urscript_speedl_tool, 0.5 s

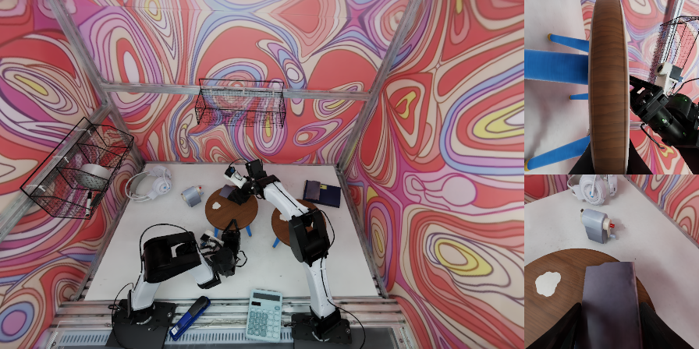R -96 764 575, -66 68 31, 45 4 89, 67. L -86 790 437, 4 0 100, 0 -100 0, 20. Camera 915, 3 74 67, 100 -4 0

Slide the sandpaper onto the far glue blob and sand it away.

speedl(in_tool([-0.032, -0.002, 0.020, 0.00, 0.01, 0.00]), a=5) # right
rq_move(99) # right
speedl(in_tool([0.000, 0.000, 0.000, 0.00, 0.00, 0.00]), a=5) # left
rq_move(255) # left
